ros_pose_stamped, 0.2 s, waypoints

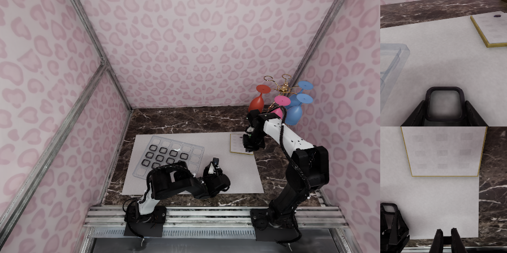R 308 -221 120, -4 9 -100, -13 -99 -9, 12. L 255 -42 15, 88 -15 -46, -19 -98 -3, 47. Camera -117 36 887, 60 6 -79, 4 -100 -5
right_pose: {position: {x: 0.3076, y: -0.2210, z: 0.1198}, orientation: {x: -0.997, y: 0.066, z: 0.022, w: 0.044}}
right_gripper: {position: 0.0124}
left_pose: {position: {x: 0.2545, y: -0.0416, z: 0.0151}, orientation: {x: 0.849, y: -0.088, z: 0.520, w: 0.036}}
left_gripper: {position: 0.0474}

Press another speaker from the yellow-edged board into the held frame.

right_pose: {position: {x: 0.3075, y: -0.2210, z: 0.1197}, orientation: {x: -0.997, y: 0.066, z: 0.022, w: 0.044}}
right_gripper: {position: 0.0000}
left_pose: {position: {x: 0.2610, y: -0.0425, z: 0.0513}, orientation: {x: 0.838, y: -0.086, z: 0.538, w: 0.038}}
left_gripper: {position: 0.0037}
